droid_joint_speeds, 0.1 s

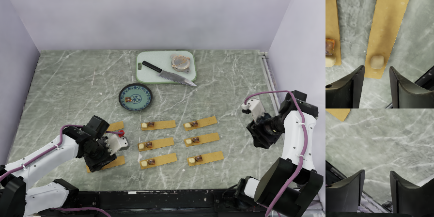R joints -27 71 57 -71 -22 -74, 190 -368 129, 25 29 -92, 74 -67 -1, 40. L joints -30 66 32 -45 7 32, 143 218 32, 11 -20 -97, -89 -45 -1, 40. Camera -179 6 955, 52 -3 -85, -2 -100 3

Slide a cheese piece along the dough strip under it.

[0.00, 0.00, 0.00, 0.00, 0.00, 0.00, 0.55, -0.02, 0.06, -0.07, 0.13, 0.00, 0.06, 0.55]
